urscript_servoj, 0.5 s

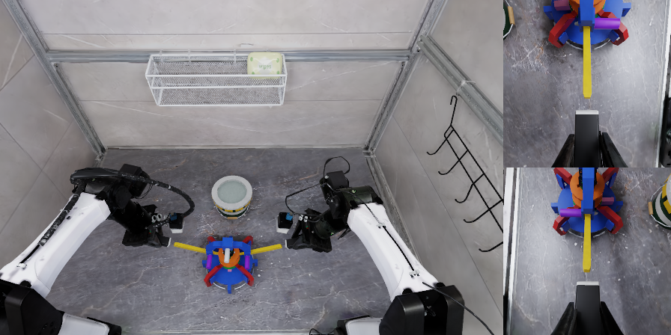R joints 10 77 66 -70 -31 -77, 227 -182 172, 3 53 -85, 100 -3 1, 21. L joints -15 83 76 -78 16 77, 239 194 174, 0 -30 -95, -100 4 -1, 21. Camera -120 -51 885, 65 -1 -76, -2 -100 0
servoj([0.1659, 1.3452, 1.1485, -1.2279, -0.5430, -1.3510]) # right
rq_move(194) # right
servoj([-0.2636, 1.4462, 1.3254, -1.3575, 0.2879, 1.3366]) # left
rq_move(194) # left

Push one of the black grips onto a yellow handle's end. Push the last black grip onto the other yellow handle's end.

servoj([0.1850, 1.3343, 1.1075, -1.1797, -0.5564, -1.3213]) # right
rq_move(223) # right
servoj([-0.2752, 1.4391, 1.2847, -1.3179, 0.3051, 1.3136]) # left
rq_move(226) # left
